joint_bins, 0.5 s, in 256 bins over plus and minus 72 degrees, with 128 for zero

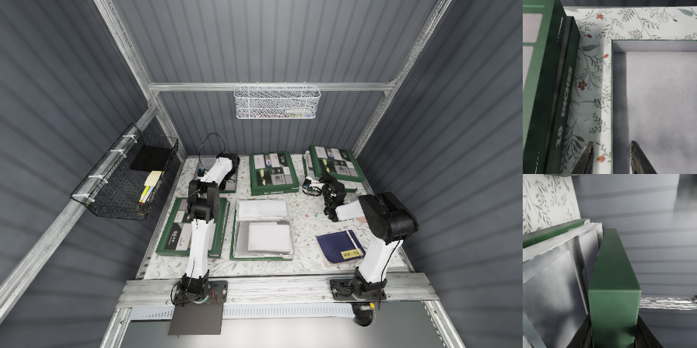R joints 9 113 41 66 15 -84, 490 -268 119, 99 -10 -14, 13 -10 99, 30. L joints -10 141 124 -81 -39 -104, 462 329 68, 0 64 -77, 100 0 0, 29. Camera -46 68 798, 63 0 -78, -1 -100 -1

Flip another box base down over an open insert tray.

129 127 128 127 128 129 0 128 128 128 128 128 128 83
